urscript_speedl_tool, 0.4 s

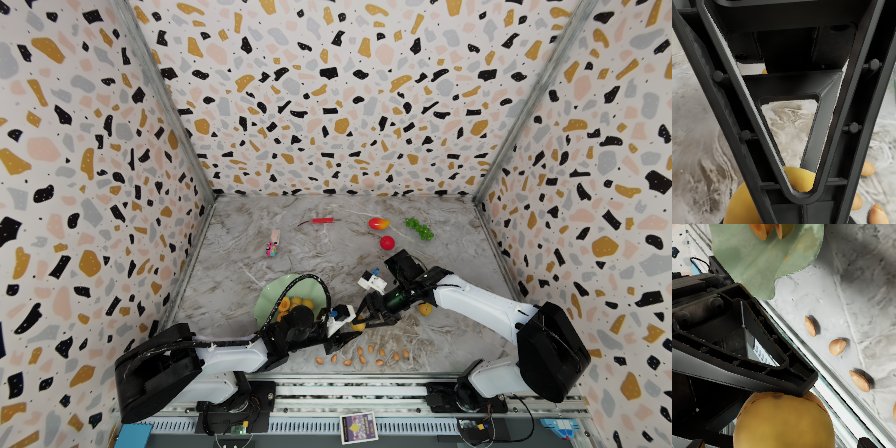R 80 742 289, -77 57 -29, 55 82 16, 64. L 58 759 286, 91 30 30, 31 0 -95, 44. Camera 876, 1 76 65, 100 -1 0

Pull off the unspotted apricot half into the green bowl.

speedl(in_tool([0.000, 0.001, 0.000, 0.01, 0.00, 0.01]), a=5) # right
rq_move(74) # right
speedl(in_tool([0.000, 0.000, 0.000, 0.00, 0.00, 0.00]), a=5) # left
rq_move(139) # left
